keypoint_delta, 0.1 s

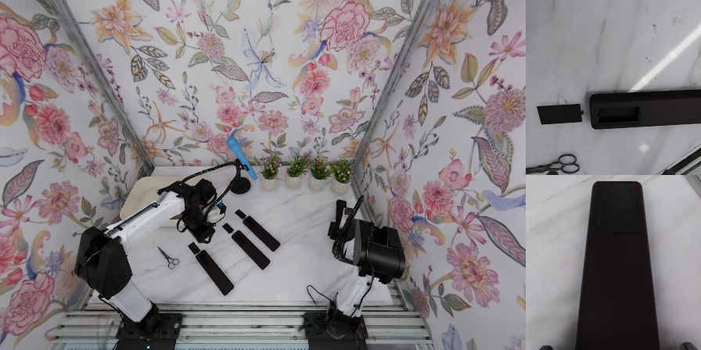R 353 855 482, 22 57 79, 96 0 -27, 72. L -224 730 371, 4 100 -6, 70 -7 -71, 60. Camera 870, 0 73 68, 100 0 0

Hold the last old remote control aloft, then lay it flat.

R499503498494502500503503498 L500500500503500497497500503
